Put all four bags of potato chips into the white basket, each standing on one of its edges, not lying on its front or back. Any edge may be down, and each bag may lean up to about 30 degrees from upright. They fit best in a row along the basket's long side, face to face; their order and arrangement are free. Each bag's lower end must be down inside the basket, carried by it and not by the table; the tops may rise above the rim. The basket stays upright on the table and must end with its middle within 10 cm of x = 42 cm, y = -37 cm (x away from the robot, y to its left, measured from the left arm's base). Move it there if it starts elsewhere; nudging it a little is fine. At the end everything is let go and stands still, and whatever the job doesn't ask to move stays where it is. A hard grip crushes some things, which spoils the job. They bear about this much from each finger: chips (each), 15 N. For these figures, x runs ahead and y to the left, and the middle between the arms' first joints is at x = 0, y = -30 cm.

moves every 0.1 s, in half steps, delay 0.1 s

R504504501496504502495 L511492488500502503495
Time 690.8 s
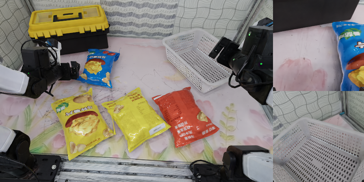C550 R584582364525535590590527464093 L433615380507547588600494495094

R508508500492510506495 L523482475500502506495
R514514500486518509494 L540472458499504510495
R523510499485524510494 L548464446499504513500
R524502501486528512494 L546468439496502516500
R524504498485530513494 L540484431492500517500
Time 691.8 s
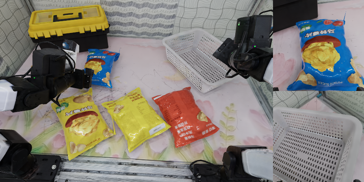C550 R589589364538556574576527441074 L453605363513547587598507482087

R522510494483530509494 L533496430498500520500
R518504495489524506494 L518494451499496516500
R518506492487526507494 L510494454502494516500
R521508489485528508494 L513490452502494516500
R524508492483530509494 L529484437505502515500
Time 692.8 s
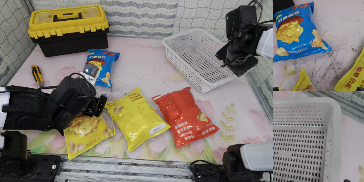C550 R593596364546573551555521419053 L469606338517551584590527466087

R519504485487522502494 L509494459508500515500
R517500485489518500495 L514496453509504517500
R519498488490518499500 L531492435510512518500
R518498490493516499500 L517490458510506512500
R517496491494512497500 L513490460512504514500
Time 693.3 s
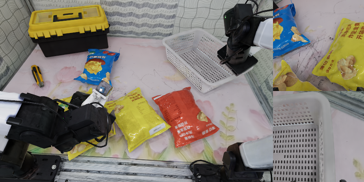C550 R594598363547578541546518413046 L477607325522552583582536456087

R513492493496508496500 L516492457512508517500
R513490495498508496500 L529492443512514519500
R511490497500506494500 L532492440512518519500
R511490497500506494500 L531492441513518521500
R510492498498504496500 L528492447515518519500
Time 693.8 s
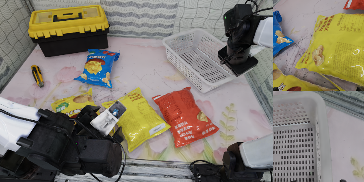C550 R595598362548579539544517412046 L485609313527552581572545447087

R508494500 L530494445513520521500
R506498500 L532494442515522522500
R503500497 L531494447515522519500
L528494452515520519500
L523494461513518518500
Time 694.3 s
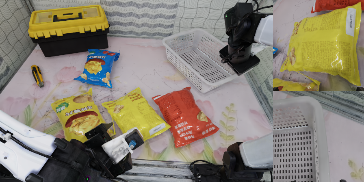C550 R596597362550578537542515411046 L493610299535553577556554438087

L520494467513516518500
L518494473512514517500
L512494478512512517500
L507494487510510515500
L505494489510508512500
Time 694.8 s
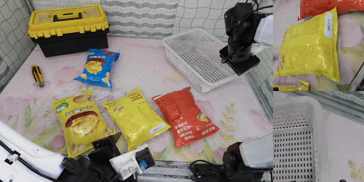C550 R596597362550578537542515411046 L498611292539553576547559434087

L502496489510508512500
L505496486507508513500
L504496487507508513500
L505496489507508513500
L503498491509508511500
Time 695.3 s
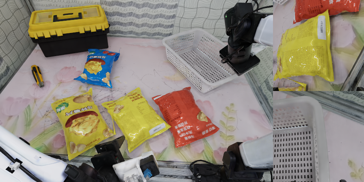C550 R596597362550578537542515411046 L500611289540553575542561433087

L500498494509506511500
L497496497506504508500
L497496500507502507500
L497494500506502505500
L497494500506502505500
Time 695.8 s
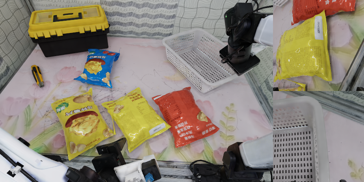C550 R596597362550578537542515411046 L501611288541553574540563433087

L497494500506502505500
L497496503504502504500
L497498503
L497498503
L497498503
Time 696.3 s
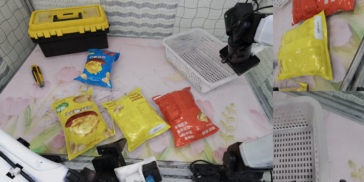C550 R596597362550578537542515411046 L501611288540553574537565433087

hold
hold
hold
L507502507494496500495
L514508511489494500495
L530518520473490502494
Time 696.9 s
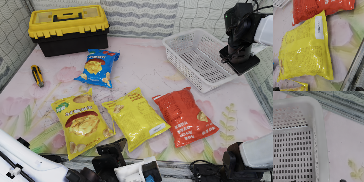C550 R596597362550578537542515411046 L500611288540553575537565434084

L547526525458486501494
L560534529446486502494
L566540524441488502494
L566548521438492502494
L567550519435494502494
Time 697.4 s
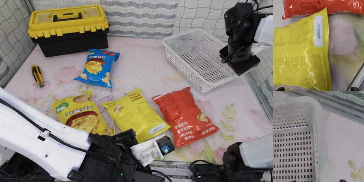C550 R596597362550578537542515411046 L507614297530569566544551426073

L566550518436496500494
L566548515438496496494
L554552501450500494494
L545556490462504494494
L533558482474506495494
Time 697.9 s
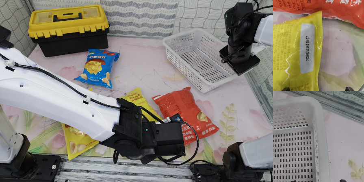C550 R596597362550578537543516411046 L516624305523587544550528418062

L528558482481504493494
L517550494486504492494
L500542508489502495494
L485532524489502498494
L486518536491500497494
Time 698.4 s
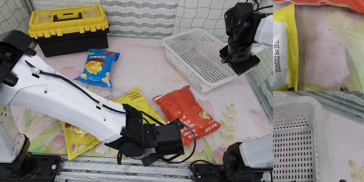C550 R596597362550578537543516411046 L517631304525589538549523416051

L486510536491502495494
L487500534493502493494
L495490523491504492494
L500484514493504493494
L512468490494504492494
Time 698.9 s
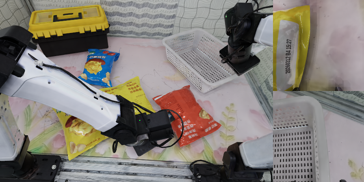C550 R596597362550578537543515411046 L513634312523590538549523416040

L518452473497504492494
L507438460510504493540
L499424452522506491540
L477424454535506492533
L461428463544504492512
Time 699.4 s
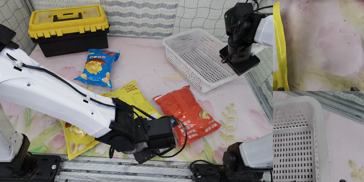C550 R596597362550578537543515411046 L513627305525587542543529415077

L444440475549502494507
L440444479551502496500
L441444483551502493500
L443440485552502491500
L452448493544500489500
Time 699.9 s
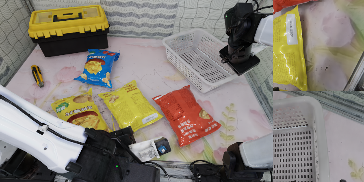C550 R596597362550578537543515411046 L504617296532570564535554423086

L460456501535500489500
L473470511521496489500
L485478510511494491500
L495486509504494493500
L496490504501496493500
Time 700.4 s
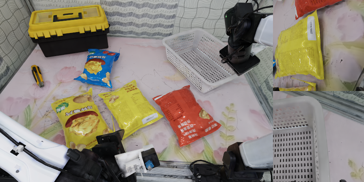C550 R596597362550578537543515411046 L498611295535556575534567434086

L497492503498496493500
L499494501498496493500
L499494501497498494500
L500496500
hold
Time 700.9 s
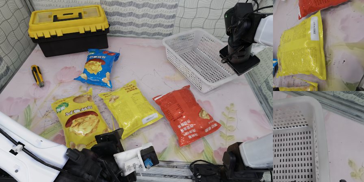C550 R596597362550578537543515411046 L498610295535555576537566435086

hold
L499504501
hold
hold
hold
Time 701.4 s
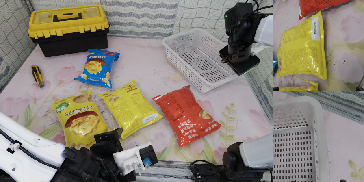C550 R596597362550578537543515411046 L498610295535555576537566435086

hold
hold
hold
hold
L508512518506500505500
L517522535513502510500
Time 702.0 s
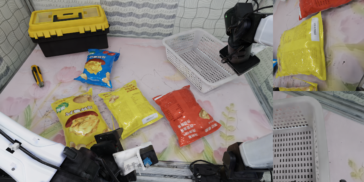C550 R596597362550578537543515411046 L498610295536555575538565434086

L527534556520502514500
L535542568529502516500
L533536553526504513500
L538532553526506513500
L544530558529506513500
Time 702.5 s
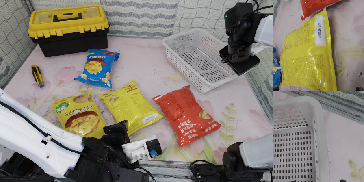C550 R596597362550578537543515411046 L501617306531550581531575442086

L538526553526504511500
L534532549523504511500
L532530541520504505500
L526536533514504502500
L516538526510502501500
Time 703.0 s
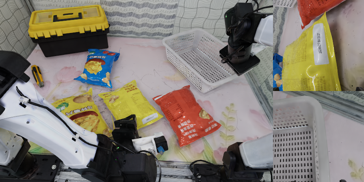C550 R596597362550578537543515411046 L505623315530542586523584451086

L513524515506502497500
L513512512504500496500
L505510521
L498512531
L493514537
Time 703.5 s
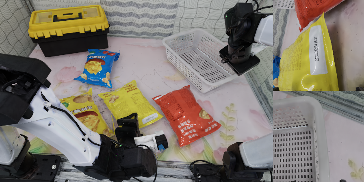C550 R596597362550578537543515411046 L506626319530538587523586454086

L497512535
L501510528
L502510524496506499500
L505512515496506499500
L505512510496506499500
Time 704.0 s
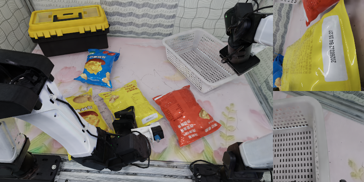C550 R596597362550578537543515411046 L504626326528537588524586456086

L504508504
L503502503499504501500
L500490506501502501500
L499478507504502501500
L498464511508500500495
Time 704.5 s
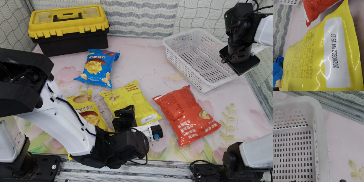C550 R596597362550578537543515411046 L504626327529537588523587456086

L498452514511498500495
L495448517514496500494
L492444520516496498494
L491446521517494499494
L492446523518494498494
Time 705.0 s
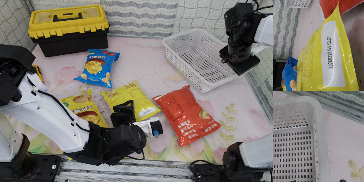C550 R596597362550578537543515411046 L502618328529532590520590462077

L496446521518494498494
L496450521517496497494
L498452520515496495494
L498456520514496494494
L500466514511496491494
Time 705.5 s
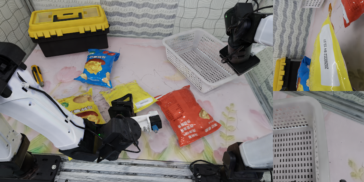C550 R596597362550578537543515411046 L501611332527524593518594471066

L503474508507498490494
L503480506504498490494
L503486506503498491494
L503488506503498491494
L504488504501498490494
